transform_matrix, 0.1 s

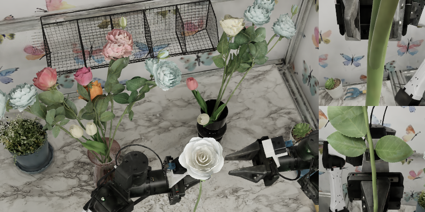R 95 -98 503, 3 99 11, 99 -5 16, 32. L 109 -35 445, -2 -99 -10, -99 3 -16, 4. Camera -377 176 1460, 57 -12 -81, -21 -98 0
right matrix: -0.162 0.986 0.030 0.095 -0.104 -0.047 0.993 -0.098 0.981 0.158 0.111 0.503; gripper: 0.032
left matrix: -0.163 -0.987 -0.016 0.109 -0.095 0.031 -0.995 -0.035 0.982 -0.161 -0.099 0.445; gripper: 0.004

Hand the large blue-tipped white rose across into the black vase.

right matrix: -0.165 0.986 0.032 0.097 -0.103 -0.050 0.993 -0.093 0.981 0.161 0.110 0.503
left matrix: -0.161 -0.987 -0.016 0.109 -0.095 0.031 -0.995 -0.035 0.982 -0.159 -0.099 0.445; gripper: 0.001
